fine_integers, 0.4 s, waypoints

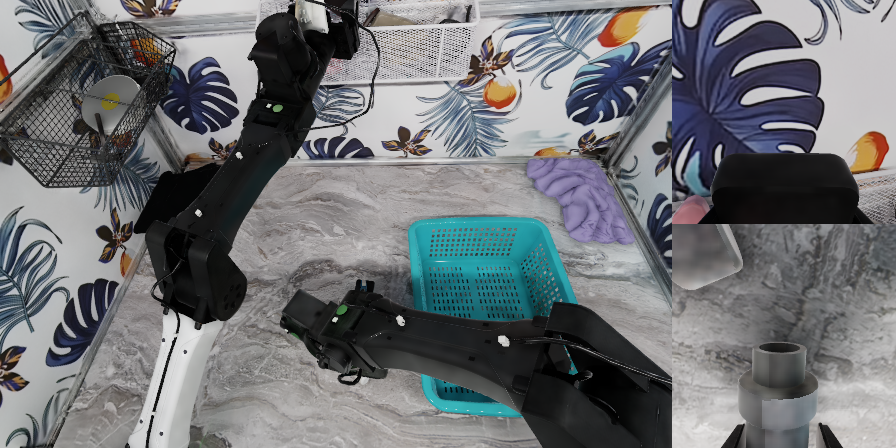R 221 30 40, 26 -2 -96, -11 -99 -1, 37. L 657 69 449, 90 -30 32, -32 -95 2, 58. Camera 0 -4 692, 61 12 -78, 8 -99 -9
22066,3031,4025,31004,-1717,4178,3694,65732,6858,44945,16650,-2531,23206,5751

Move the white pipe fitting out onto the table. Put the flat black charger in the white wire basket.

21557,3330,2496,30897,-1411,3913,0,65861,6442,44991,16209,-2750,23372,1646
